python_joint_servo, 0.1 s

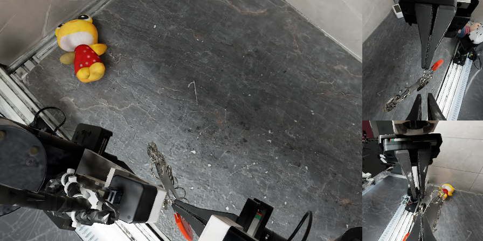R joints 37 67 71 -30 -66 -27, 140 -13 381, -25 95 -17, 96 26 5, 1. L joints -72 70 101 -74 -8 -2, 116 43 384, 35 -64 -68, -90 -43 -6, 11. Camera 145 -2 750, 19 18 -97, 70 -71 0
right.servo_j([0.637, 1.174, 1.236, -0.521, -1.154, -0.470])
right.gripper.move(0.001)
left.servo_j([-1.259, 1.217, 1.758, -1.290, -0.147, -0.037])
left.gripper.move(0.011)

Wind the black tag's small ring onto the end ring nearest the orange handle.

right.servo_j([0.635, 1.175, 1.224, -0.565, -1.195, -0.474])
right.gripper.move(0.000)
left.gripper.move(0.012)
